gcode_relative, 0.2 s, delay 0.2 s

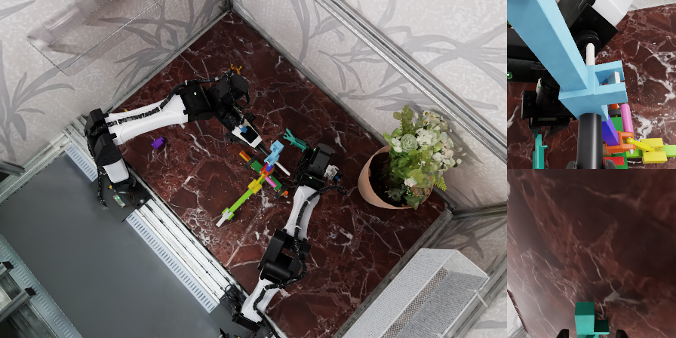R 529 -74 35, 49 38 -78, -78 -19 -59, 27. L 378 27 249, 11 -87 -49, -98 -2 -18, 15. Camera 179 -152 1166, 15 15 -98, 71 -70 0

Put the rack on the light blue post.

T1 G91 G1 X3.5 Y2.1 Z-4.2 A0.0 B0.0 C0.0 S26.0
T2 G91 G1 X0.0 Y0.0 Z0.0 A0.0 B0.0 C0.0 S0.0
